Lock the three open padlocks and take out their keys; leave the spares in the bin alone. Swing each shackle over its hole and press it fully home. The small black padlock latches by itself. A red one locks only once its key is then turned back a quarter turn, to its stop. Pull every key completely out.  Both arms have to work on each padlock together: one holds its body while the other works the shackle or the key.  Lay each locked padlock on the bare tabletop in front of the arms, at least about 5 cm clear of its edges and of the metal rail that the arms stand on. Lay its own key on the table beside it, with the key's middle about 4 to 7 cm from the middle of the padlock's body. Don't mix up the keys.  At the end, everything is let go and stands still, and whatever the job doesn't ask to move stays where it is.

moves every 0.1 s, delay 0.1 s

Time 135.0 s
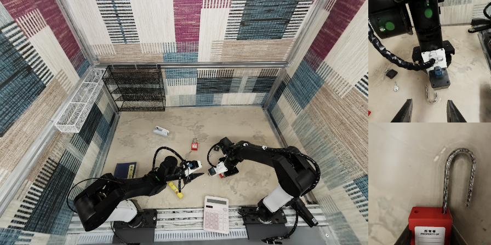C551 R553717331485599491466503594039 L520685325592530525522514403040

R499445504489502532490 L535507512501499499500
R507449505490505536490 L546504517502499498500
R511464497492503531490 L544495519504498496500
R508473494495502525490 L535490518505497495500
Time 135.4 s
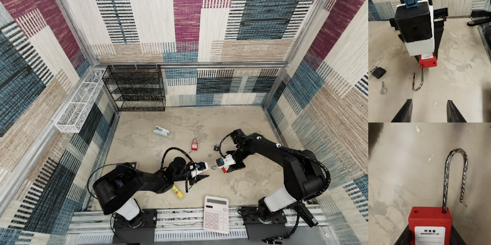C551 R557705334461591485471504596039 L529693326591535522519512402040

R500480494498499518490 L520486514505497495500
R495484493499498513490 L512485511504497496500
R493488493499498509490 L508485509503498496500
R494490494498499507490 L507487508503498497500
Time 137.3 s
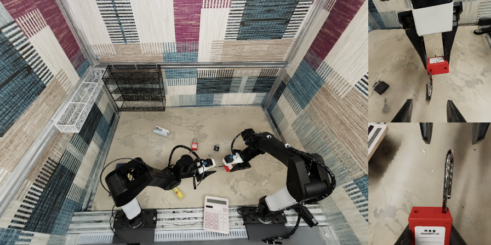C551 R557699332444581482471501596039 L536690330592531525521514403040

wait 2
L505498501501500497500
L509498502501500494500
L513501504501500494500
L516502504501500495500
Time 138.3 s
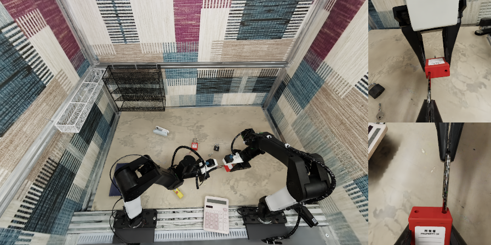C551 R557699332444581483471501596039 L540693330592529525522513403003

L504494501502500497500
L504494501502500497500
L500494501486492492498
L496494501471484488498
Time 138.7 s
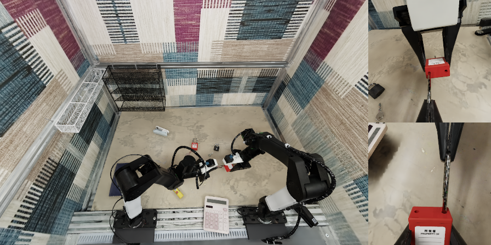C551 R557699332444581483471501596039 L540693331592529525522512403003

L494494498454476484498
L491495495442470481498
L491495494435467479498
L491496494431465478498
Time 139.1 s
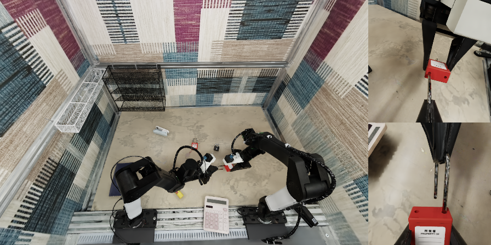C551 R558699332444581483471500596039 L541693329591529531538477410003

L493494495432465478498
L495492497434466479498
R501501501 L498490501445472482498
R502501503 L499488503456477485498
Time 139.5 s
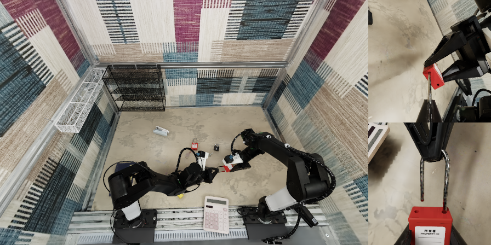C551 R557698331444581482470501595039 L541691326585535539549420466003

R502501502 L502493505472484490498
R502501502 L506497506484490494498
R498498499499500501490 L508500505491494497498
R494496497498500503490 L511502505495496499498
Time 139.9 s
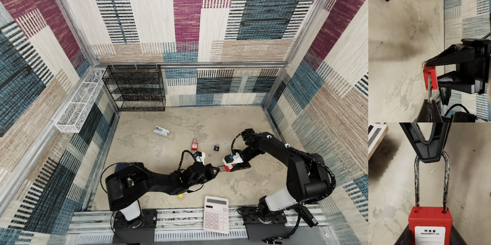C551 R557698332444581483470500596039 L542690327583539540544410498003

R491494496497500505490 L510502504495497499498
R488491495496500507490 L510501502494497499498
R484488493496500509490 L510500501493497498498
R481486492495499511490 L511499501493497498498
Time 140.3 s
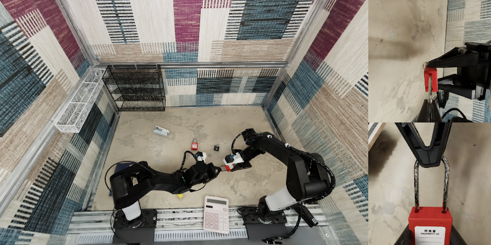C551 R559699333445582483471500596039 L544692328582541541542410506003

R480484491495499512490 L512499500493497498498
R479483490495499513490 L512499499493498498498
R480484492496499512490 L509496499494498497498
R481484493496500512490 L507494500495498497498
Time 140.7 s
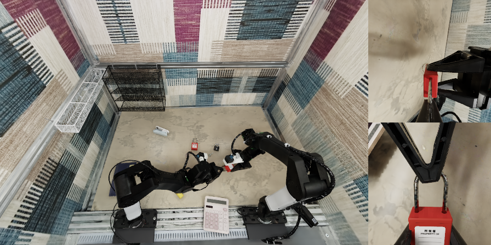C551 R558699332445582482471501596039 L547693328581543541541410514003

R479483493496500513490 L507495499499501498498
R478481492496500514490 L507496499502502499498
R478481492496499514490 L507496499505503500498
R478482492496500514490 L506497499507504501498
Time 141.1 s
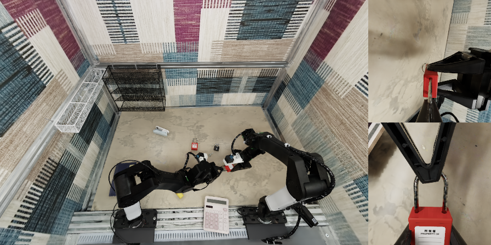C551 R558699332445582483471501596039 L547693328581543541540410516003

R478481492496499514490 L505498499507504501498
R478481492495499514490 L504500499507504502498
R488490496497500507490 L502497501504501500498
R497498500500500501490 L500494503501499499498
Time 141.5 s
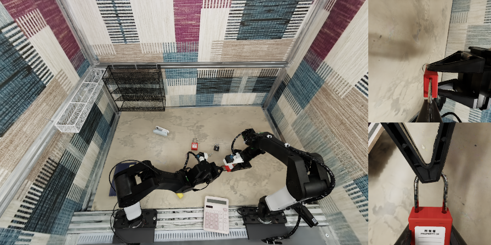C551 R559699332445582483471501596039 L547693328581543541541410513003

R497497500 L500494503501499499514
R496497499 L500494503501499499514
R496497499 L500494502501499499511
R496497499 L498497502
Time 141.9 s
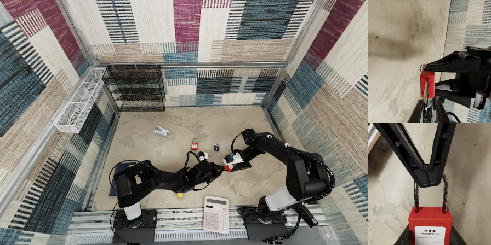C551 R559700332445582483472502596039 L548692329581542541540409512015

R496497499 L498499501
R496497499 L498499501
R496497499 L497497500503501502521
R496497499 L496495498506503503521
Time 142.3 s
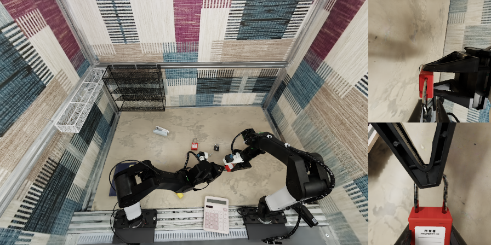C551 R559700332445582483473502596039 L548692329581541542540409512020

R497497501494512500490 L493491496518511508511
R497498504488526498490 L490489495529518513500
R498498504480546495490 L489493494541525519500
R500499503475560492490 L489496492549531522500
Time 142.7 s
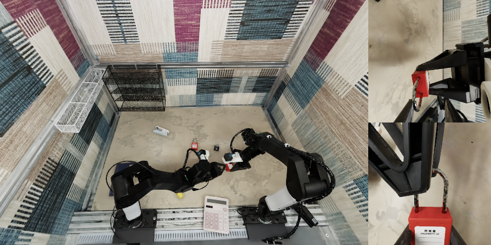C551 R558699332444581484484509598039 L547689329582540542546412494036

R502499503471571490490 L493497491555535524500
R503499505469576489490 L494501491558537526500
R503499506468580488490 L494507492557537527500
R504500506468583488490 L494509492556536527500
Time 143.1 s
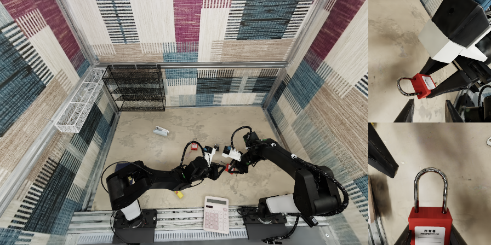C551 R558699330446584495545534583039 L546686329585538536552439440036

R504501507468585487490 L494508493549532523500
R505500507467588487490 L496505494542528520500
R505500508467590487490 L497502495528520513500
R505499508467592486490 L498500495517513508500
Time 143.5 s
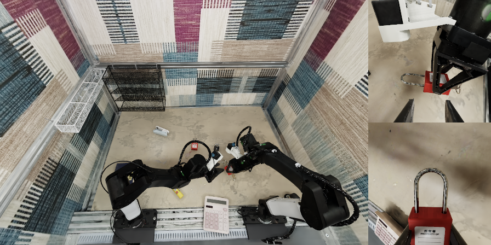C551 R558700328457590501588542523039 L545688329586541529538484409036

R503496509468592485490 L498499496509508504500
R502493512469592485490 L498499496504505503500
R501493514472586485490 L498499497502504502500
R502495513474579486490 L498499497501503501500
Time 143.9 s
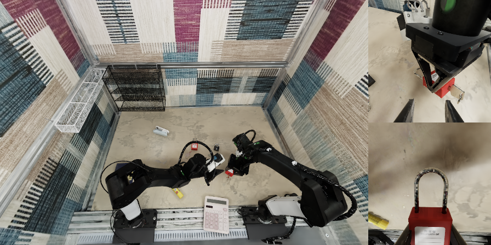C551 R558700327469595499585527455039 L545688328586542528533495406036

R503496511481562489490 L503499499
R504496509487545491490 L508501502
R504496508494527494490 L514506504
R503496507498516496490 L518513505
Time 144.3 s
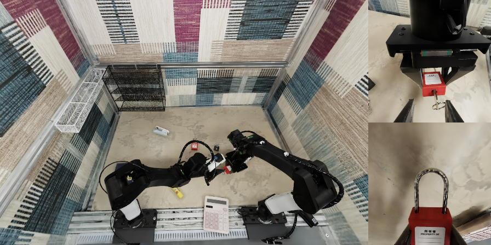C551 R557700329477597492538501408039 L546686328587541527530497405036

R503496507501508497490 L516520503498500502500
R503496508502505497490 L512520503498500502500
R502496508503503498490 L508512501
R502496509503502498490 L507506500
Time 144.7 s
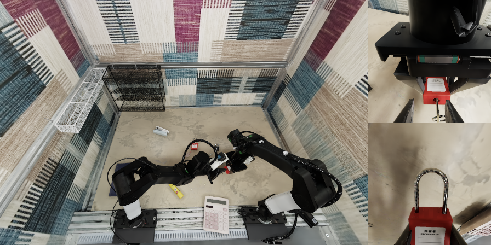C551 R557700329478597491530498405039 L549689330587543526530496405036

R502497508503501498490 L505505499
R501498506 L504506499
R501500503 L503506499
L502504500
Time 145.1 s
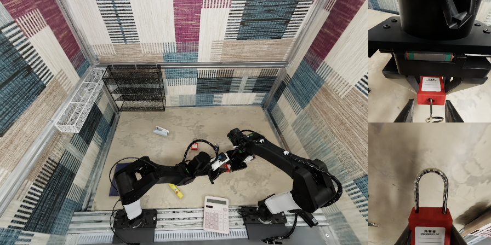C551 R558698331479598493529500404039 L550690330587542526530496405036

hold
hold
hold
hold
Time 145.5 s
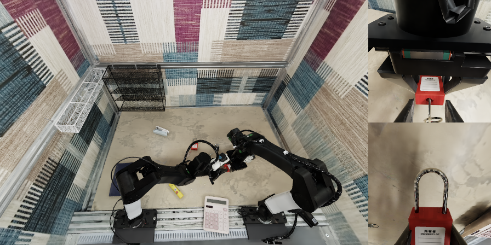C551 R558699331480598493528499404039 L551691330587542526530496405036

hold
hold
L500501499500500501464
L500501500500500501464
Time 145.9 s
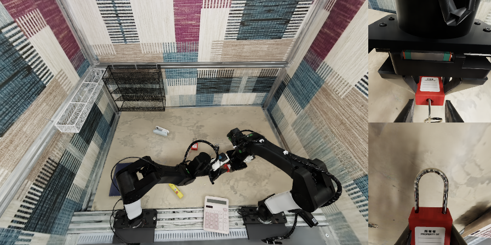C551 R558699331480598493528499404039 L551690330587542526530496405026

L500501500500500501485
hold
hold
hold
L499504499483493497500
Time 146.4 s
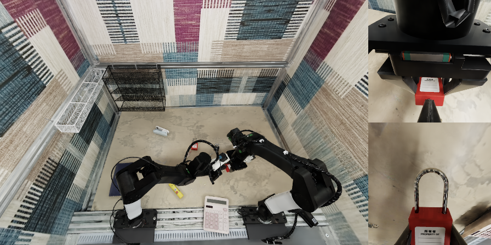C551 R558699331480598493528499404039 L551690330587542526530496405001

L500507499467486493500
L499506501449479488500
L499505503437474485500
L498505504429472483500
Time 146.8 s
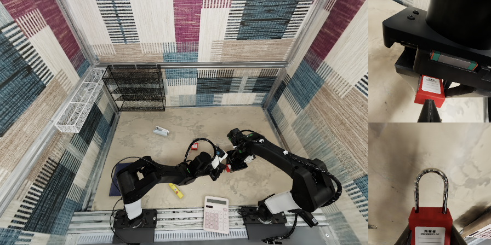C551 R558699330481598493529499404039 L551691330587543526541467415001

R498499501 L498505504425471480500
R498499501 L498506502428471480500
L498507501431471480500
L498507500444476484500
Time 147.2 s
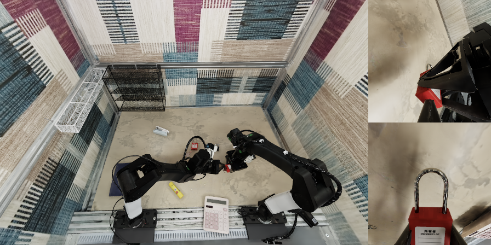C551 R559699330481598493529499404039 L550692332587544522549418470001

L498507498456481487500
R498499500 L498505497474489492500
R497499500 L498503497488495495500
R501501501500501500490 L499501498499500498500
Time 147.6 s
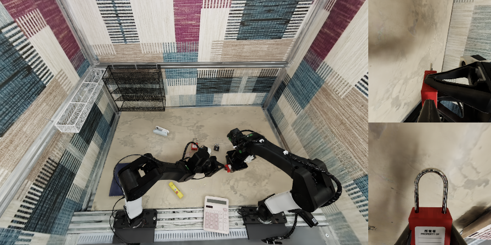C551 R559699330482598493529498404039 L550694332587544520542410513001

R506502501500501497490 L499500498505503500500
R509503502501501496490 L499500498505503500500
R513505502501502495490 L499500498505502500500
R515506503501502494490 L499500498503502499500
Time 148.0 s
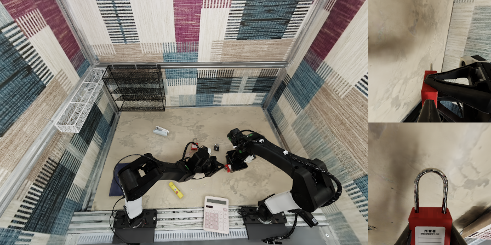C551 R559699330482598493529498404039 L550694333587544520543410512001

R516506503501501494490 L499501498503501499500
R517507503501501494490 L499501498
R518508503501500494490 L499501498501501499500
R519509503501500495490 L499501497
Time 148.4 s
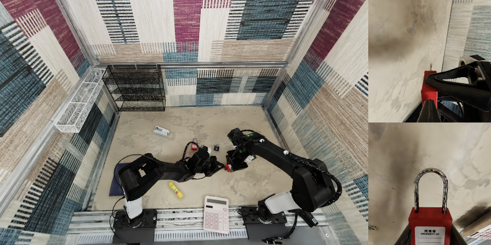C551 R559699331481598493528499404039 L550694333587544521542410510001

R520510503500499495490 L498501496
R521511503500499495490 L498502496
R523513504501498496490 L499502496
R522513503500497497490 L499503495
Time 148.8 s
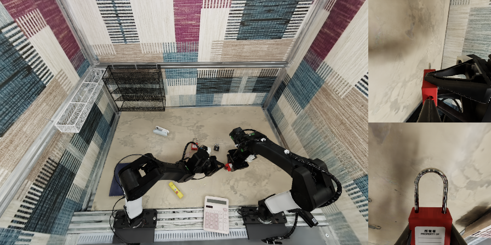C551 R561699332479598493527499404039 L550693333588542523541409509001

R520513503500497499490 L499503495
R517512503500497499490 L499503496
R515511502 L499503496
R512509500501497499490 L499503497
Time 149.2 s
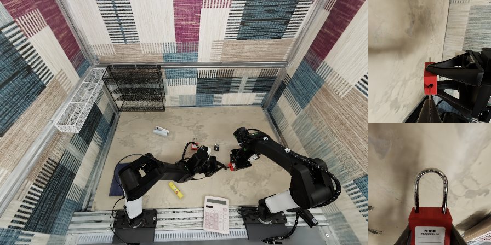C551 R565701334478597494526499404039 L550693332588542521541409509001

R510509495499497498490 L498502501
R510509491497497498490 L498501504
R509508490497497498490 L498500505
R509508490497498497490 L499499505
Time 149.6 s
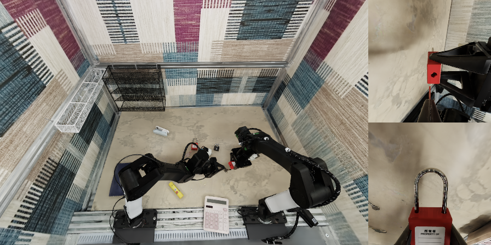C551 R565701336478597496527502404039 L550694331588543518542410510001

R509508490497498497490 L499498505
R508506492497498497490 L499498504
R507503495498499498490 L499498504
R505501497 L500498503
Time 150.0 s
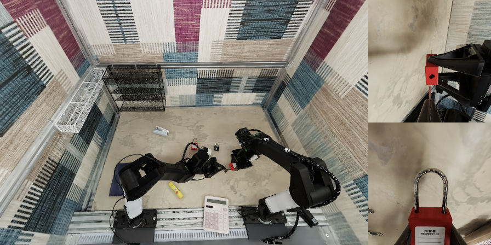C551 R566703334478597494528501404039 L550694331588543519542410510001

R503501497 L500498502
R502501497 L501498500
R501501498 L501497500
L501498500
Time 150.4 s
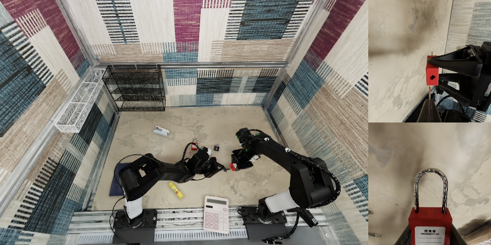C551 R567703334479597494529500404039 L550695331588544519542410510001

L500498501
L500498501
L501498500
L501498499
L501498500
L500498501
R507501501502500496490 L506498501510502501500
R513503502503499492490 L511499501520504502500
R519506502505498485490 L518503500534507506500
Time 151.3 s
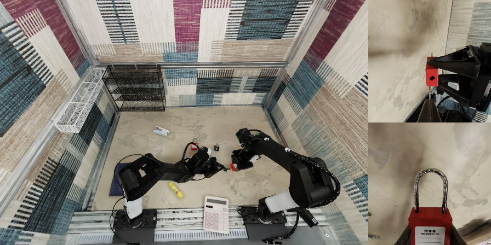C551 R568704333481598493529499404039 L550694332588543521543410507001

R521507503508496481490 L525508497544511508500
R519510504510495479490 L526516497549512511500
R516511505512494479490 L525517500552512512500
R511511508513495481490 L521515504550511511500
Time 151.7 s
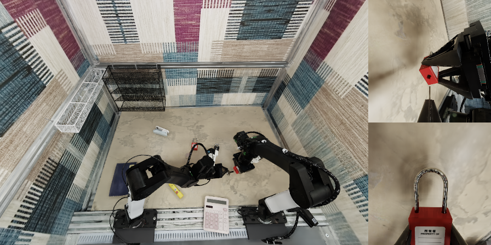C551 R573708331498600494533495406039 L555698328587542525549418469001

R508511510514496483490 L519512505548510510500
R505511512512498488490 L516513505541508508500
R504513511511499491490 L513514504536507507500
R503513511508500494490 L510517504526505505500
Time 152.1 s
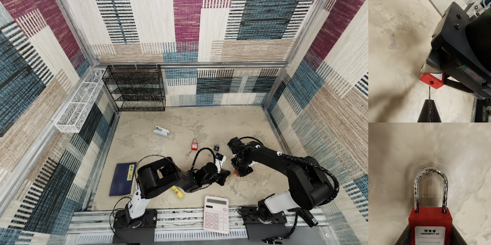C551 R575713331514599501539496408039 L559704328586540532550444434001

R502513509506500496490 L508519504518503503500
R500509509505500498490 L506518504511501501500
R500507508505500498490 L506516503507500500500
R499503507504500499490 L506509502505500499500
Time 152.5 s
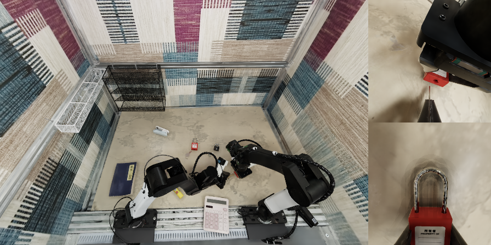C551 R576717331517598503539496408039 L559710328585539534550458424001

R499501507504500499490 L506504502503500499500
R499499506504500499490 L506501501
R499499506504500499490 L505502501
R500499505503500499490 L505502501
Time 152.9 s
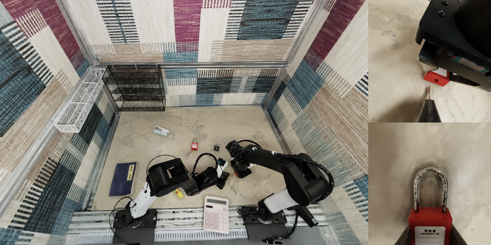C551 R576718331517598504539497408039 L560712328585538535550459423001

R500499505503500499490 L505502501
R500499505 L504503501
R500499503 L502504500
L501503500
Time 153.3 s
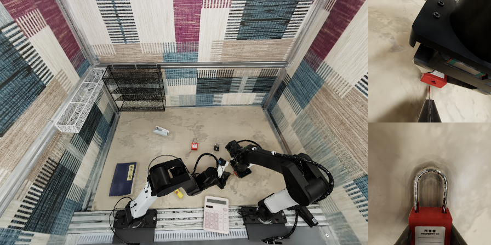C551 R576718332518598506539499408039 L561712329586537536549460423001

hold
hold
hold
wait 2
R500499500500500500514 L500500500500500500540
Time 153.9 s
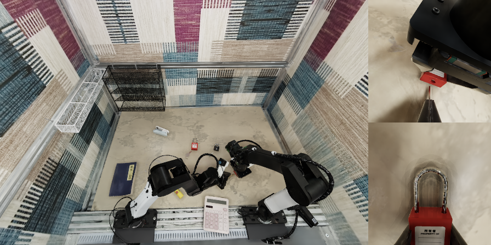C551 R576718332518598507539499408039 L561712329586537536550460423001

R500499500500500500514 L500499500500500500540
R501498498499500499512 L497497499500500500526
R501498496 L495497498
R503490493497501499500 L488492495499500501500
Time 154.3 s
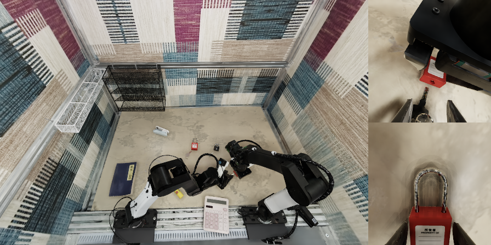C551 R576717332519598507539499408052 L561712329586537536550460423039

R504483491496501498500 L482488492499500503500
R504465490496501499500 L468471486499500503500
R503449492 L458453482
R507442476500501500500 L454441480
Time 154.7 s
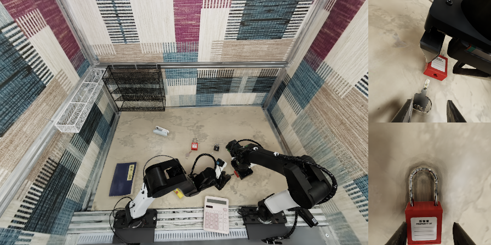C551 R577713330520598504538496408052 L556708326585539536550461423039

R513445457500501500500 L454441481500500499500
R518459444 L462460484
R520471443496501498500 L468482486498500504500
R517486454494501497500 L478505491497500507500
